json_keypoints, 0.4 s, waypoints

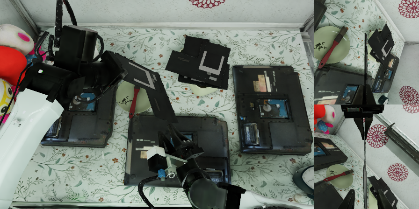R 224 -10 234, 92 40 -3, 33 -71 63, 30. L 388 101 265, 47 -48 -74, 31 -70 65, 2. Camera 54 23 821, 39 -2 -92, -5 -100 0
{"right": {"points": [113.8, -57.6, 237.4, 215.7, 7.8, 218.4, 232.0, -27.5, 249.7]}, "left": {"points": [332.0, 158.3, 353.9, 391.8, 93.2, 272.1, 385.0, 108.4, 257.9]}}

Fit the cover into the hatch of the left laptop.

{"right": {"points": [112.0, -60.3, 231.8, 214.0, 3.7, 209.2, 230.6, -30.9, 241.1]}, "left": {"points": [336.1, 155.9, 358.8, 390.7, 117.9, 258.4, 385.2, 135.5, 250.7]}}
